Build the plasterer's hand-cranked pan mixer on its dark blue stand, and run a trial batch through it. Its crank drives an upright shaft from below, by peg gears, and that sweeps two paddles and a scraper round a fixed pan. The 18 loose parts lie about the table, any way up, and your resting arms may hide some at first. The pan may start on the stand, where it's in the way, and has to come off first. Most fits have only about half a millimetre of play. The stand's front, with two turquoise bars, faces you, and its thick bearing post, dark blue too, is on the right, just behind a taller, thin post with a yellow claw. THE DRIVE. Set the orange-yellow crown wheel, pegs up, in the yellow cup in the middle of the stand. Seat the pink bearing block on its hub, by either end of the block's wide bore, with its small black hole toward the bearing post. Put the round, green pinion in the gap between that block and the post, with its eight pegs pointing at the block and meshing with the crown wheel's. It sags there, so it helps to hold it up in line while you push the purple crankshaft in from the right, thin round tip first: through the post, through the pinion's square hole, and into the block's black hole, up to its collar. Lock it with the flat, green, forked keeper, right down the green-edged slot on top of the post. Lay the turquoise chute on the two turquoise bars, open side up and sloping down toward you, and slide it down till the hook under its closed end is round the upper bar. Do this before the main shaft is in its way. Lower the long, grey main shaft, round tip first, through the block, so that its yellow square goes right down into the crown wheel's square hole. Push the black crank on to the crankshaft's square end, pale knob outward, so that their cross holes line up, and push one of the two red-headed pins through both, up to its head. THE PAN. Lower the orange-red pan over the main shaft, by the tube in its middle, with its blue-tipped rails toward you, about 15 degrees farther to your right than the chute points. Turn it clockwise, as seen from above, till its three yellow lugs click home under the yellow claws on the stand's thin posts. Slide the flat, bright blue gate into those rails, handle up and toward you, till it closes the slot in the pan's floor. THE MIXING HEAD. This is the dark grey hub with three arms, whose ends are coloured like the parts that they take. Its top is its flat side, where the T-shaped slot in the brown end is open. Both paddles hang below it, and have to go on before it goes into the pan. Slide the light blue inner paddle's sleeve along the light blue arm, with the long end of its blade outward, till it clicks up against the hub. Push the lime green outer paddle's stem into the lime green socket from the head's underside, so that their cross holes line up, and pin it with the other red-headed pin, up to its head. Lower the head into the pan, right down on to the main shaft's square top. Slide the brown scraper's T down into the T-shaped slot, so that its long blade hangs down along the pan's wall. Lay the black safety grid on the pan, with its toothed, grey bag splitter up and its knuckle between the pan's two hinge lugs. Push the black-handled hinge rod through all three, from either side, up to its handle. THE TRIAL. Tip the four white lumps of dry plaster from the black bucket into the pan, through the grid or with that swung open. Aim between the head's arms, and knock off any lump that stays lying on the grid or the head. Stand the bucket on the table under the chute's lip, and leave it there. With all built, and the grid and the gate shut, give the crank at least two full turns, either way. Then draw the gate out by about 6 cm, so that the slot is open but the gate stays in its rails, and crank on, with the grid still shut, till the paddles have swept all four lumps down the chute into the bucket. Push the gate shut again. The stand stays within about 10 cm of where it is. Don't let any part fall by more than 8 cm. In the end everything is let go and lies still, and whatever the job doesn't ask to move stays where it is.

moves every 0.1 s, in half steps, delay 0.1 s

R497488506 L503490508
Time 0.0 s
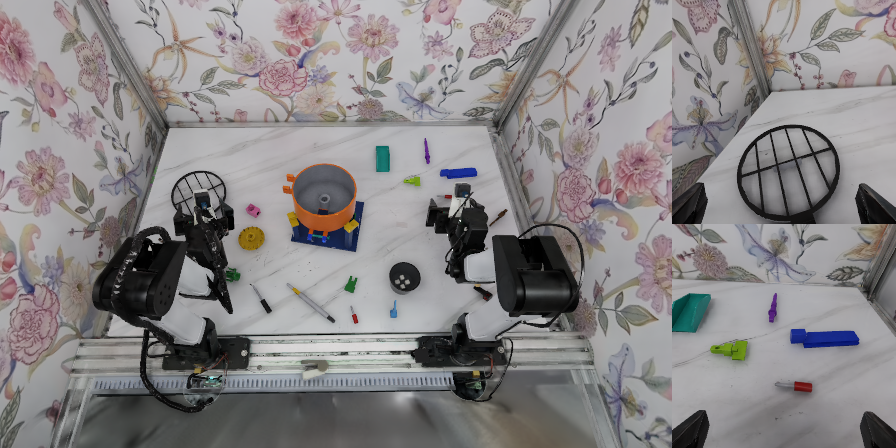C560 R582707390506531595600494496094 L414696382463510592591524534094

R494476515496498501500 L508482515498502498500
R486454534492498503500 L517466538494506497500
R481428555491498505500 L528448561491510493500
R468416561481498509500 L540442575483512490500
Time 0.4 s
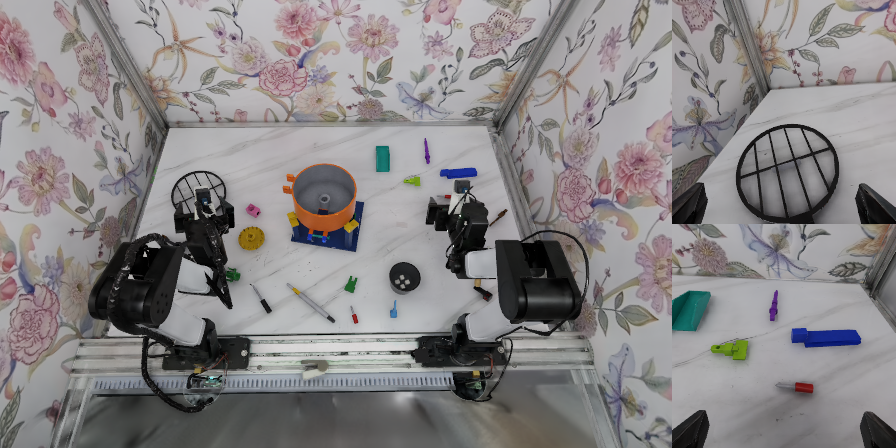C560 R581704392505534594600494497094 L415694385463512592591524533094

R461424554469498510500 L548454576470516488500
R456430532459500509500 L555462563462518485500
R455434512453500510500 L555466551455518484500
R458432485451502509500 L556462529451518482500
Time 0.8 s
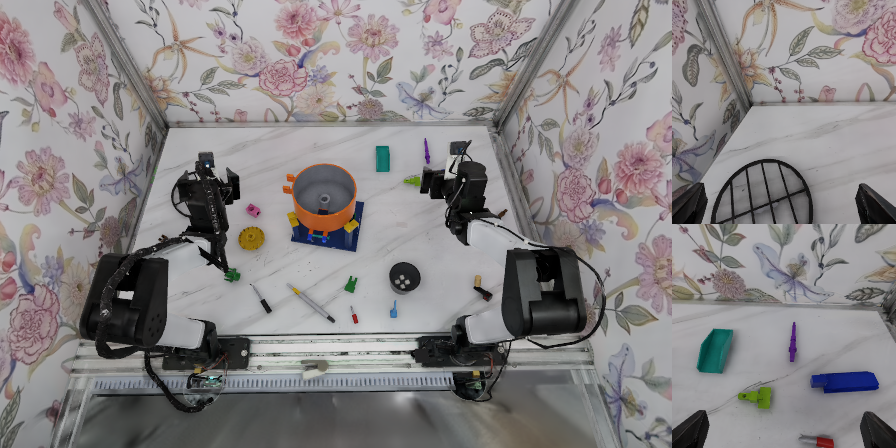C560 R573687404499541591600498502094 L421681399470521593594522525094

R459426467448504507500 L556454513451516482500
R462420440448504503500 L555448487449516481500
R466416424448506501500 L552444469449514481500
R476422398447506499500 L547442443447512481500
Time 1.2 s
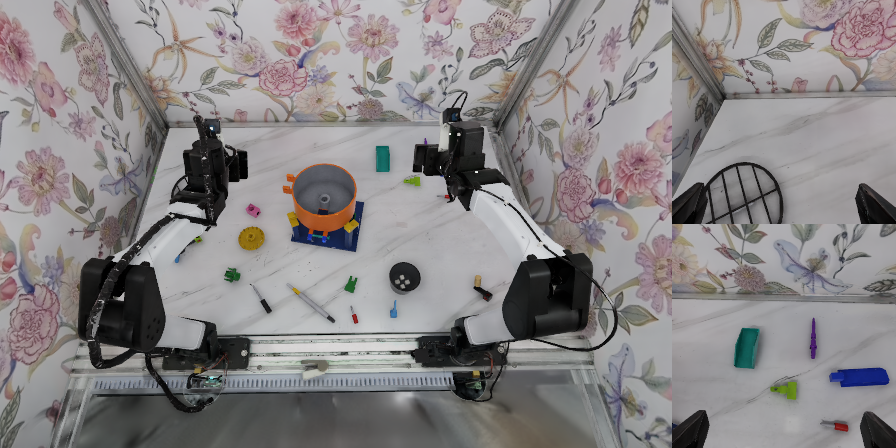C560 R564671404495557582600502504094 L430671405481541589598517513094

R484426381445506497500 L542440424447510481500
R495442368445506495500 L537444400443508481500
R500448361447506493500 L533446383441508482500
R509470370450508490500 L525454370441506484500
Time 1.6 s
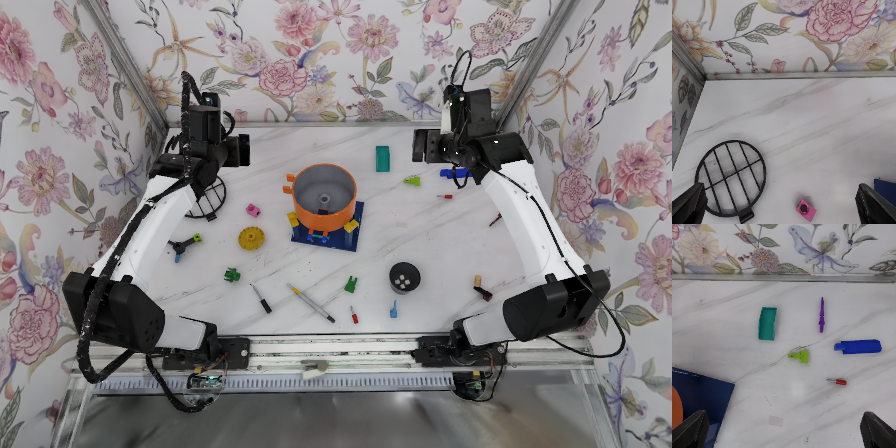C560 R559652390494571570600504505094 L437656398491560580599510504094

R515482381456508488500 L518468362442504486500
R519496403462508489500 L513488369444502489500
R520500423470506490500 L508498378446500491500
R517504447481506492500 L505504399457500494500
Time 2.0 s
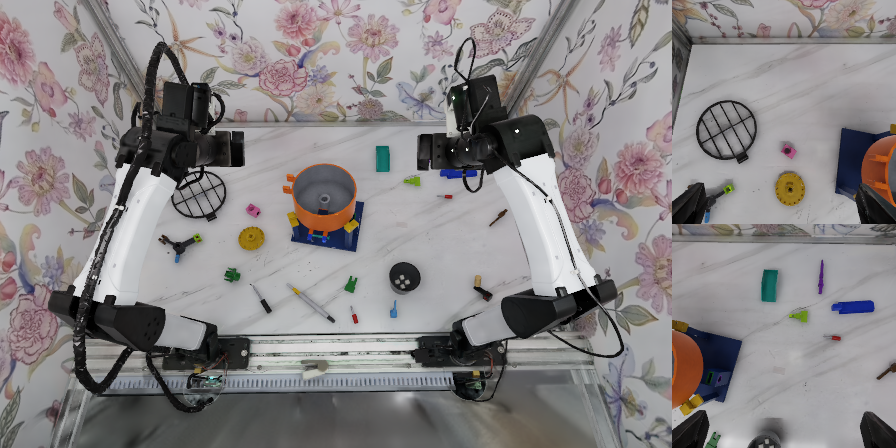C560 R559646376496581558600502504094 L440646382498575566600503500094

R514504468487506494500 L501504417465498497500
R510502481493504495500 L500508441475498497500
R509498489497504494500 L501506464484500498500
R507496491 L501506480490500499500
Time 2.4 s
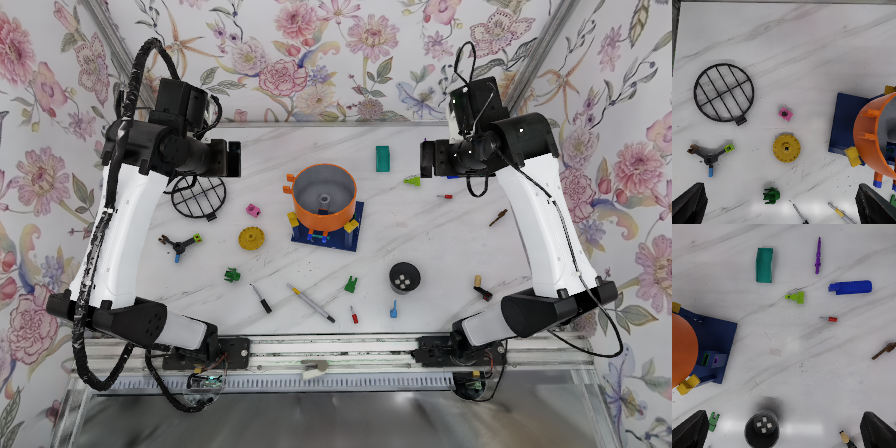C560 R560647371498585552600501503094 L440645371499584555600501501094

R507494493 L502502488
R507494495 L501498490
R506494497 L501496492
L501494494
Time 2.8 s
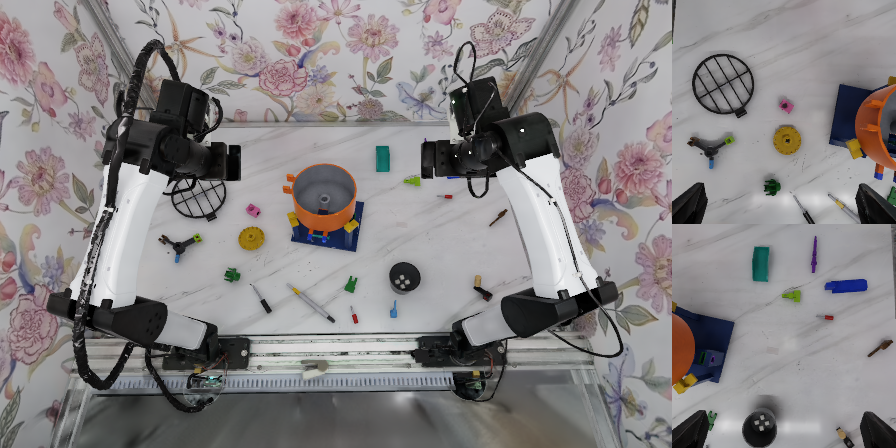C560 R560646370500585552600499502094 L440646370499585552600501500094

L501496496
hold
hold
hold
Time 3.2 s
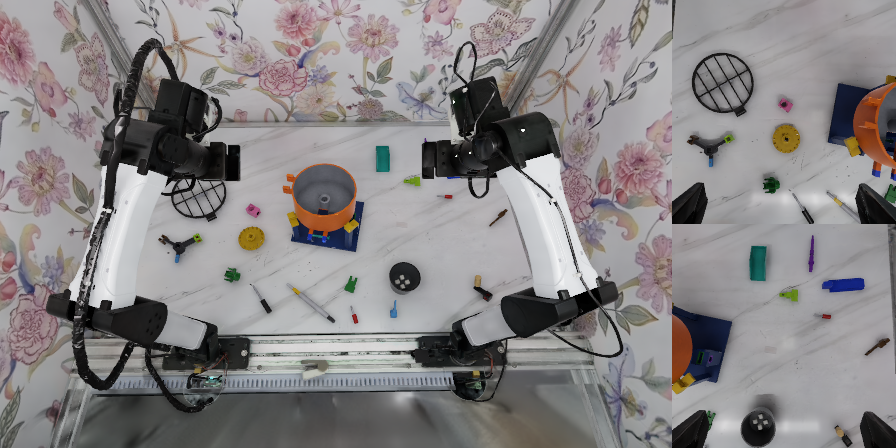C560 R561646370501585552600499501094 L440646369499585552600501501094

hold
L511486507502506500460
L524470513502514500460
L553482537499536504460
L576504557493558509470
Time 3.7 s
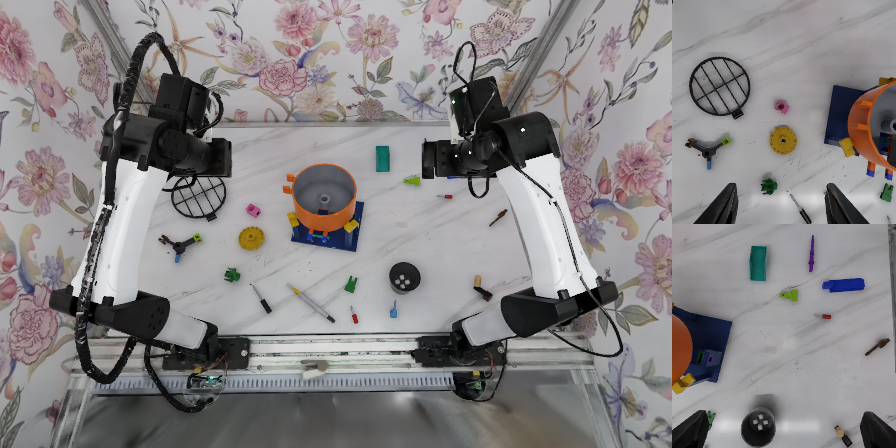C560 R561646370501585552600499501094 L443643371502585553600500497050

L596548568485576512480
L609574576484588514494
L612588572487592512500
L617586573495592505500
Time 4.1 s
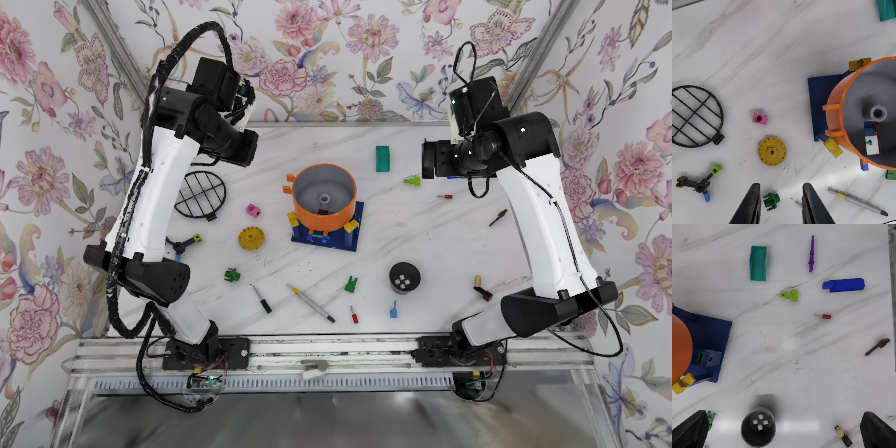C560 R561646370501585552600499501094 L457651382513590541593503464026

L609586564500586500500
L603584561503578496500
L587574547505564493500
L572574539505552493500
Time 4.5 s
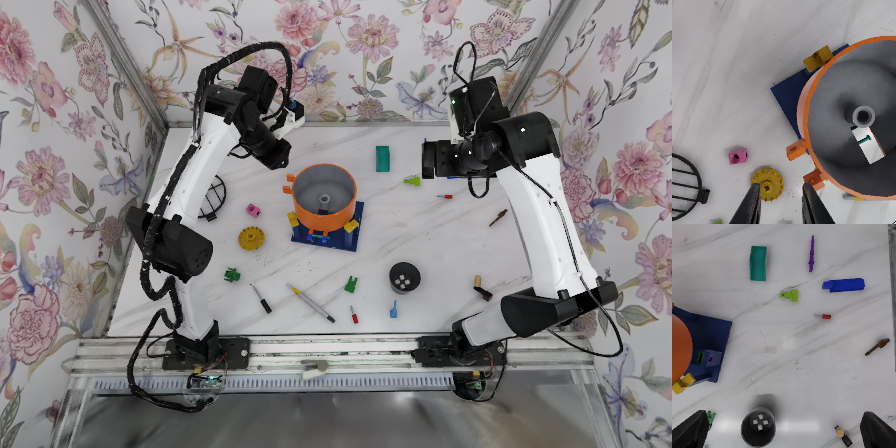C560 R561646370501585552600499501094 L473667391525593527572501431026

L552562525505538495500
L539550519505526495500
L526530515505516495500
L518516512505510495500
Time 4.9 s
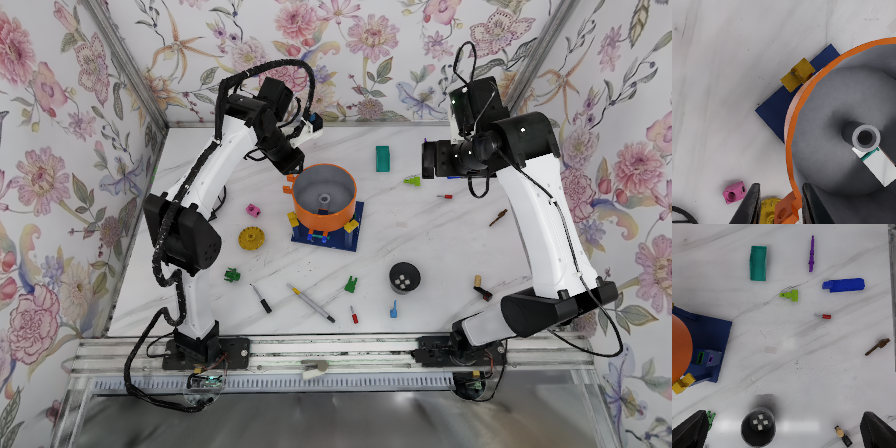C560 R561646370501585552600499501094 L480677394530593523560500420026

L511510509503508496500
L507510505502506498500
L506510501500506498500
L504512501
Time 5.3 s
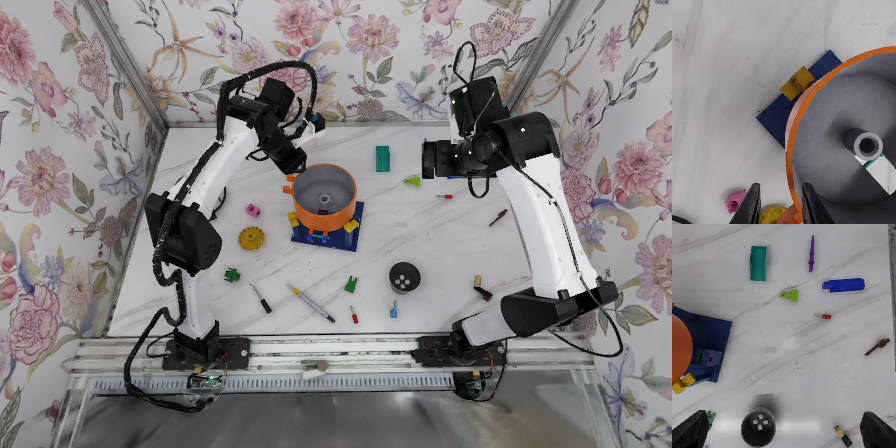C560 R561646370501585552600499501094 L481677395532592524558501419026

L504510501
L502508502
L500504502
hold
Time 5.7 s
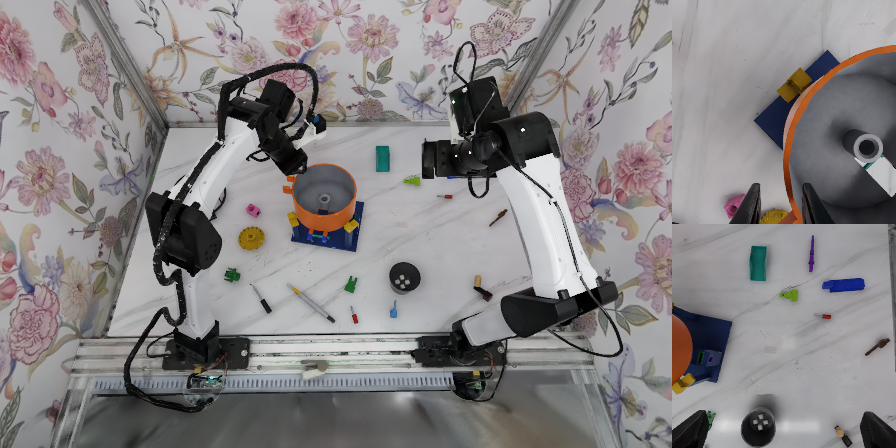C560 R561646370501585552600499501094 L482678395533591524557501418026

hold
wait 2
L506512501
L512522502
L515530504
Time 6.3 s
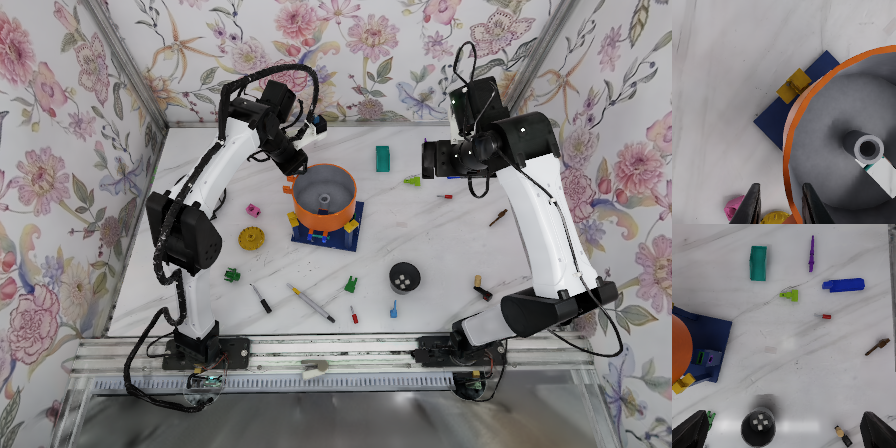C560 R561646370501585552600499501094 L482679395533592523556501417026

L517530508
L518528512
L516526514
L514524512
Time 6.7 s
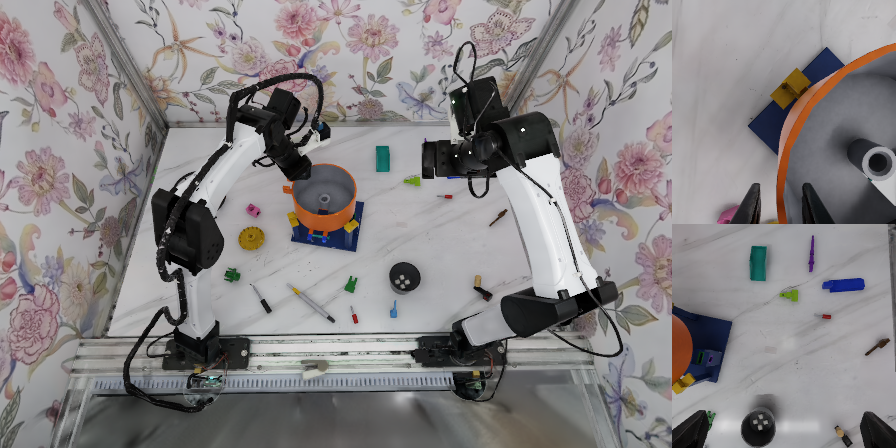C560 R561646370501585552600499501094 L484685396533592522555500417026

L512522513
L509512509
L505504507
L503498506
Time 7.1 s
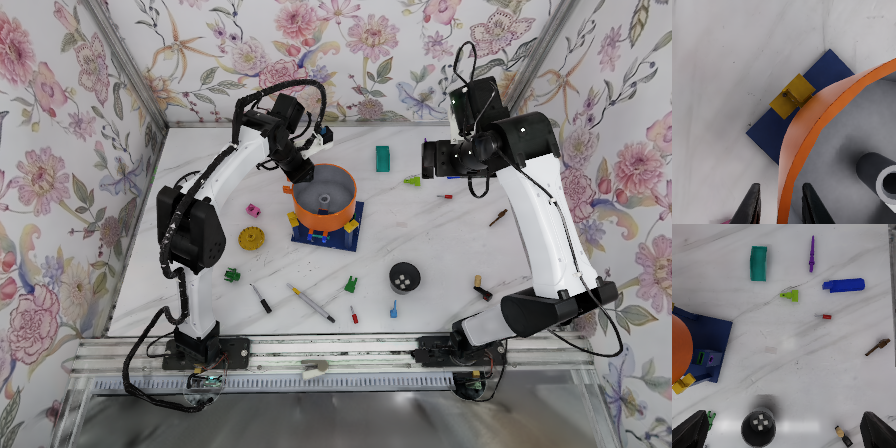C560 R561646370500585552600499501094 L485688397533592522555500417026

L503498504
hold
hold
hold
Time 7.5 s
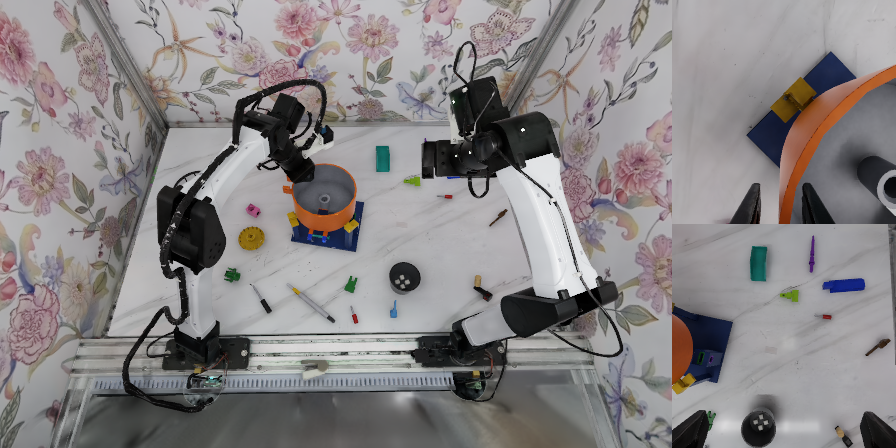C560 R561646370500585552600499501094 L485688397534591523555500417026

L498498500500498502474
L498500502500498502474
L496498503500500502490
L497500494496504501494
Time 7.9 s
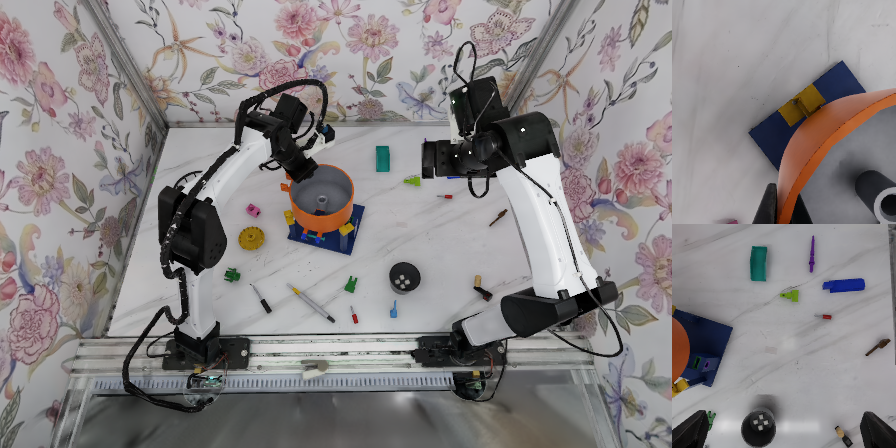C560 R561646370500585552600499501094 L486688398533591524557501418007

L497500494496504501494
L499500494496504501494
L497500494
L497500494
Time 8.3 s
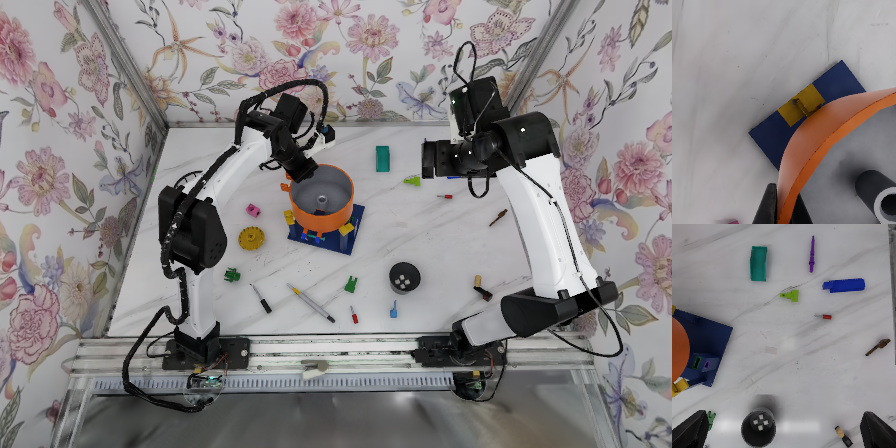C560 R561646370500585552600499501094 L486688398532591524557502418007

L497500494
L497500494
L497500494
L497500494
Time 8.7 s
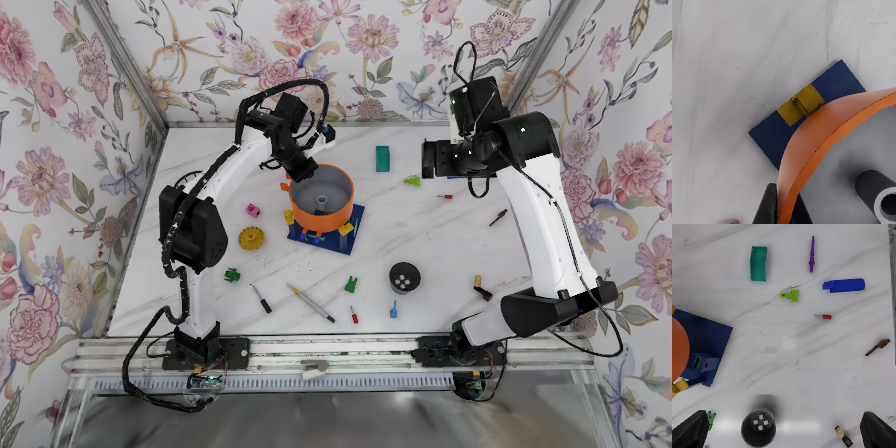C560 R561646370500585552600499501094 L486688398533592524556502417007

L499500494
L499500496
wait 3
L499500496500498498508
hold
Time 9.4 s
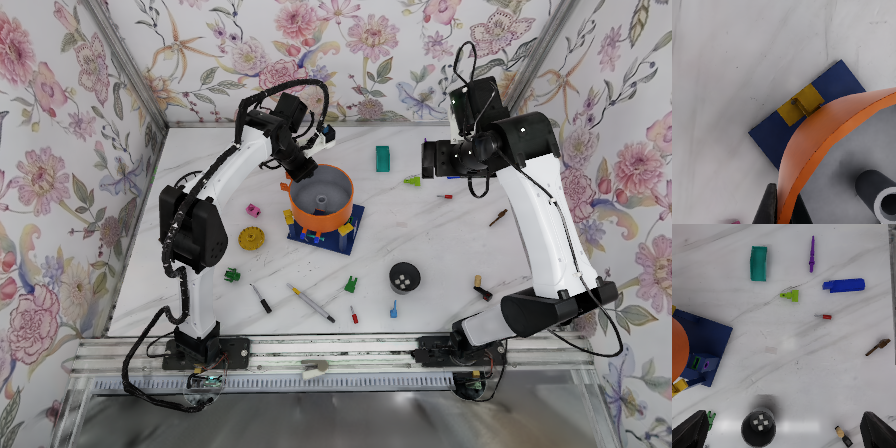C560 R561646370500585552600499501094 L486688398533592523555502417007

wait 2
L499500496
L495500495498494500500
L493502491498490500500
L491502491498486500500
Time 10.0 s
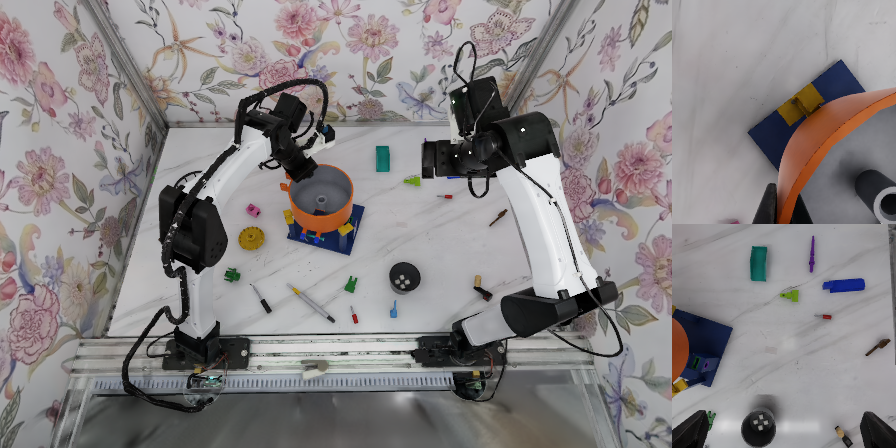C560 R561646370500585552600499501094 L486688398533591523556501417007

L489500491498482500500
L487500492498478500500
L485500492498476502500
L485500492498474502500
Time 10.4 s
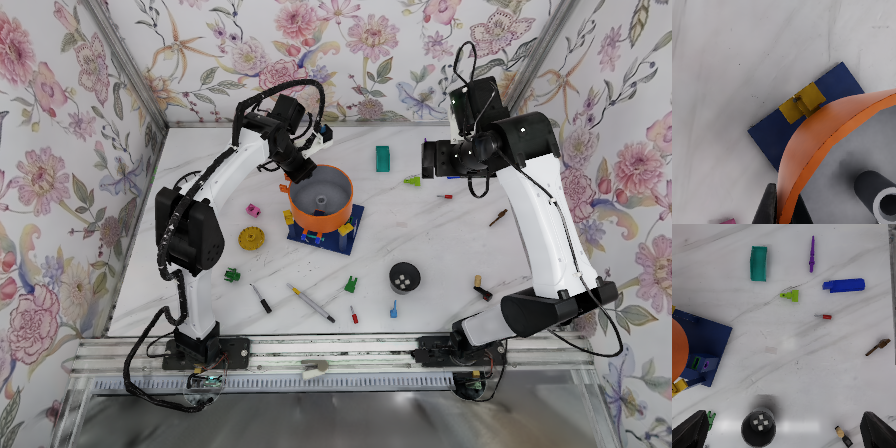C560 R561646370500585552600499501094 L485688397533591525560500420007

L487500492500474502500
L489500491500476502500
L487500494501476504508
L487500496501476504500
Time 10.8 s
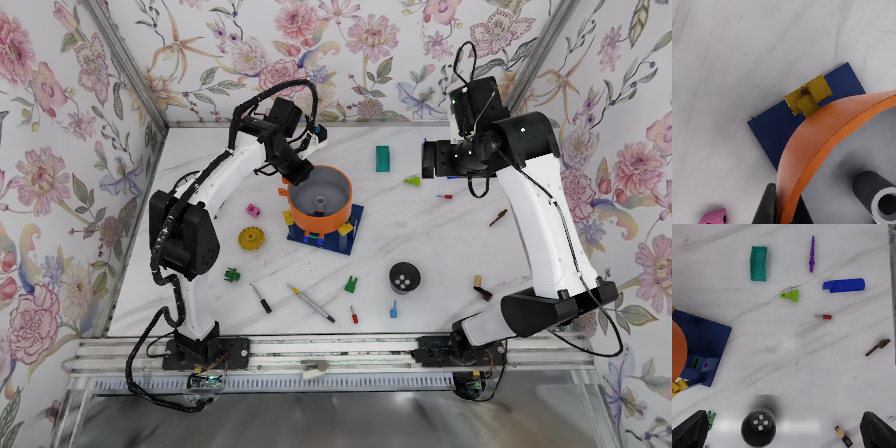C560 R561646370500585552600499501094 L483688396532591527567498426008

L485500494501476506500
L485500496503476506500
L486500498505478507500
L490500499505482507500
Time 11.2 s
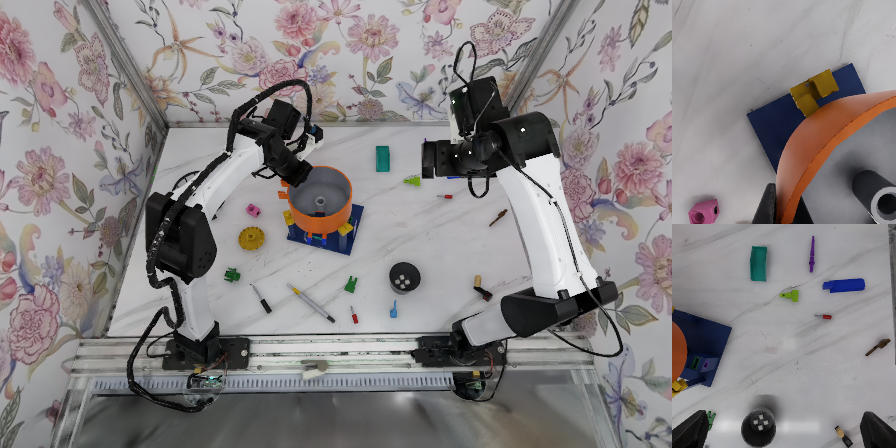C560 R561646370500585552600499501094 L482688395530591528573496432008

L494500501505488507500
L496498503505492509500
L496498503505492509500
L496498503505494509500
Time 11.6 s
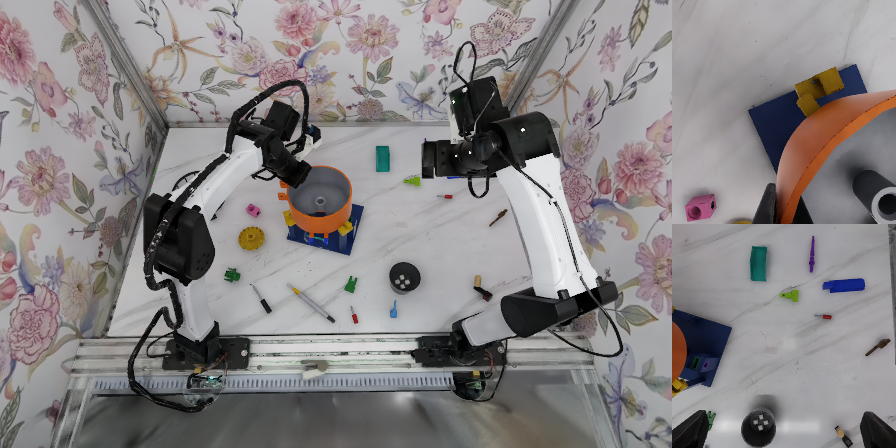C560 R561646370500585552600499501094 L481688394529591528576496435008

L496498503505494507500
L497500504505496505500
L497500504
L497500504
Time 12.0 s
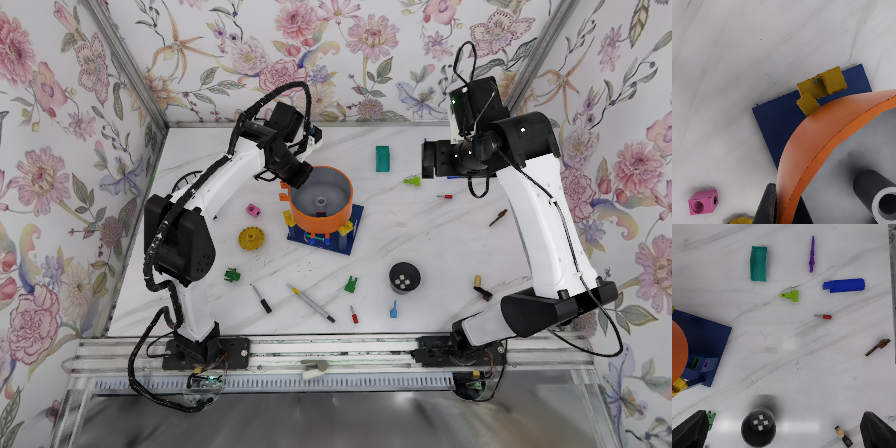C560 R561646370500585552600499501094 L481688394525592530577499437007

L499500504
L499500504
L499500504
L501500504
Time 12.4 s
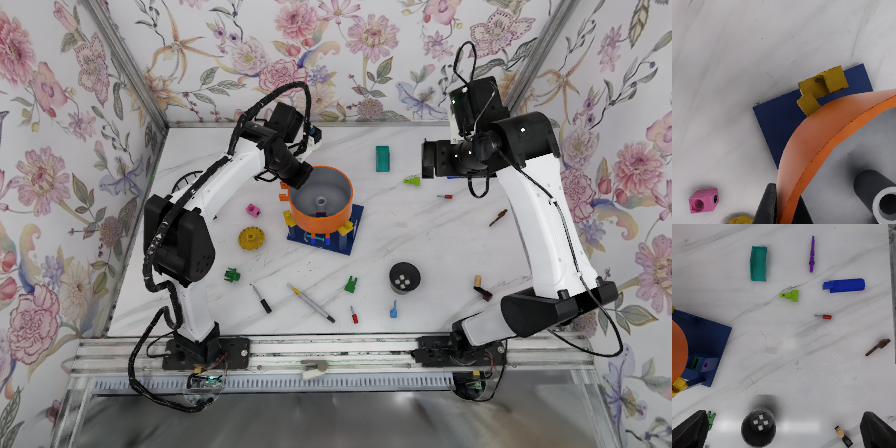C560 R561646370500585552600499501094 L481688394525592531578500437007

L501500504
L501500504
L501500504
L501500504
L501500504
L501500504
L501500504
L501500504
L501498504
L501500504
L501498504
hold
L501498504500500500490
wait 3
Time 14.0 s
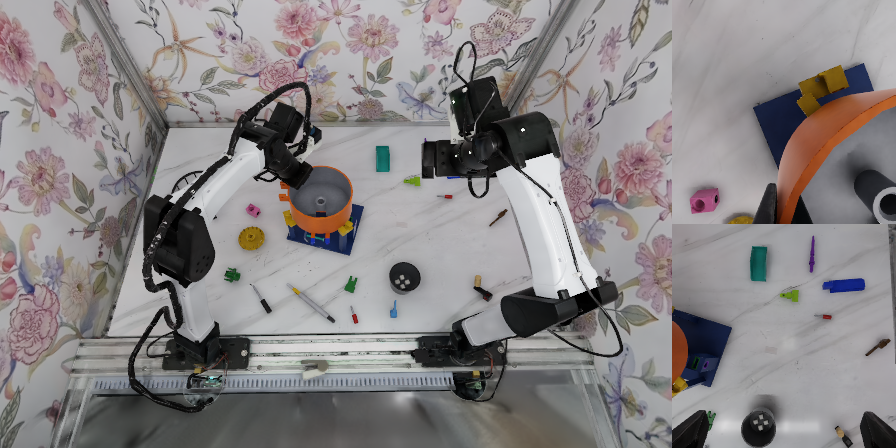C560 R561646370500585552600499501094 L481688394525592531578500437007

hold
hold
hold
hold
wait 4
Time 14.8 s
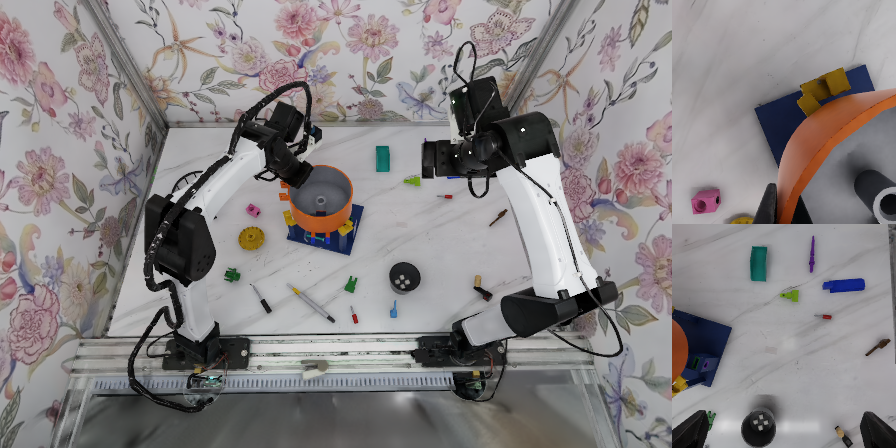C560 R561646370500585552600499501094 L481688394524592531578501437007

hold
L500494498
L500488498
L500484498
L502480498
L502474500
L502472500
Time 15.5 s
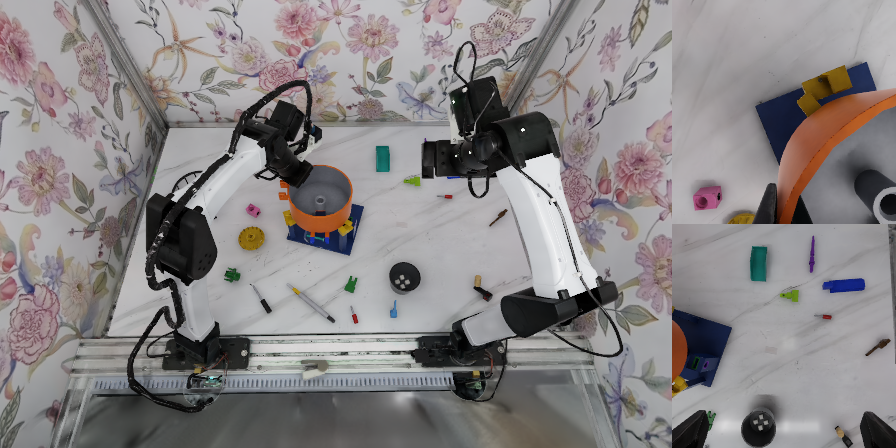C560 R561646370500585552600499501094 L481688394523593530578501437007

L502466498
L504466497503502496494
L504468499503502496494
L506466501505502495494
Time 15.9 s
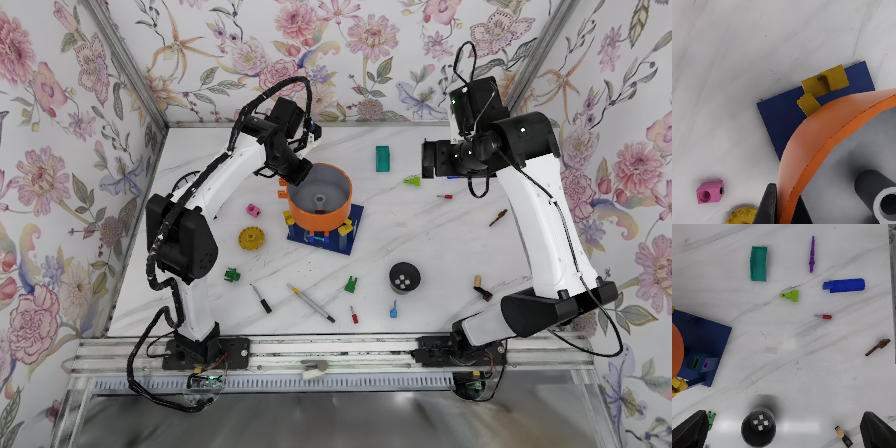C560 R561646370500585552600499501094 L480686394522593529578501437007

L506466503505502493494
L506468503505502493494
L506474503505502493494
L508478503505502493494
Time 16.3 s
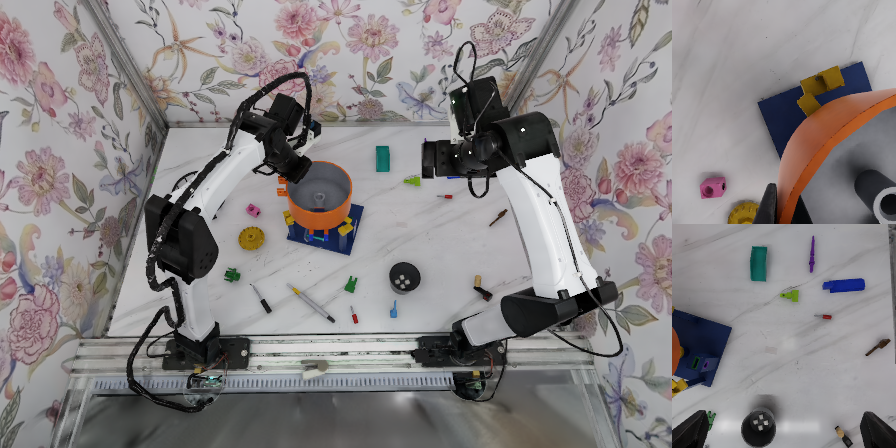C560 R561646370500585552600499501094 L480683394522593529578501438007

L508480503505502493494
L509480505505502493494
L509480505505502493494
L509482505505502493494
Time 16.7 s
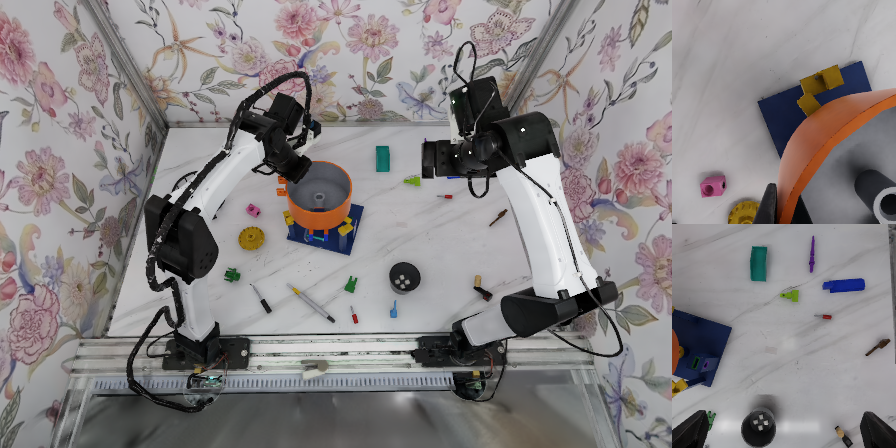C560 R561646370500585552600499501094 L480683394522593529578501438007

L508486503505502495494
L508488501503502496494
L506488501503502496494
L506470513505500495494
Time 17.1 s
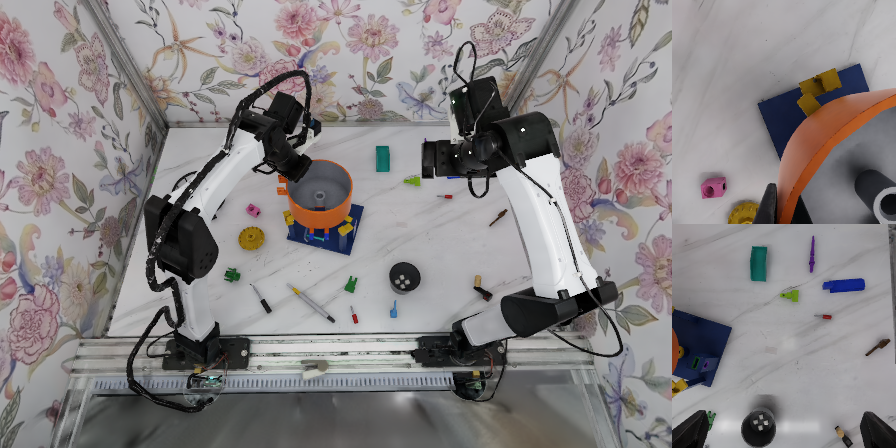C560 R561646370500585552600499501094 L480682394523593529578501437007

L505454524507498495494
L500434544509488495494
L489440554504480497494
L447480576494456499494
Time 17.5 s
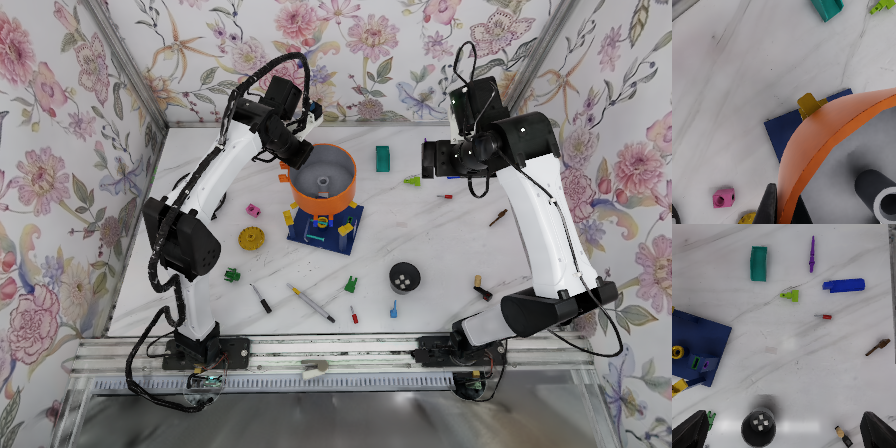C560 R561646370500585552600499501094 L482673398527589537578502437007

L407518589486434502494
L375566589480418503494
L362590585478412505494
L364604572480412505494
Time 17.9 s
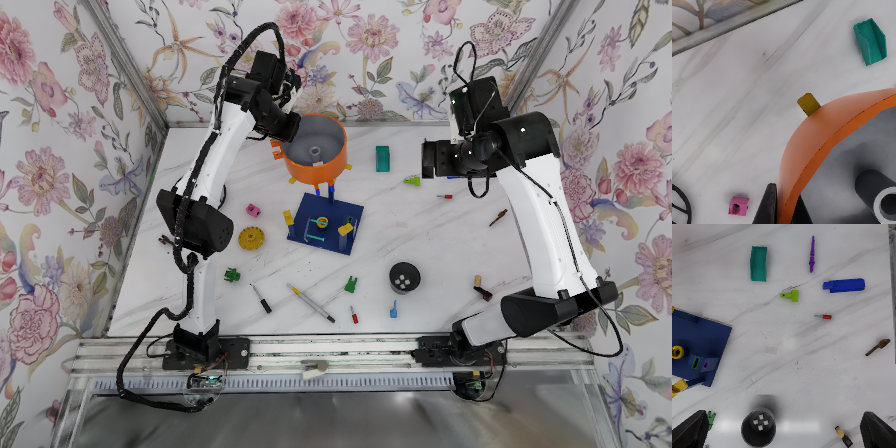C560 R561646370500585552600499501094 L471669415519588544593498462007

L372604569486416504494
L377608563492420503494
L377614561496422503494
L385626549499430504494
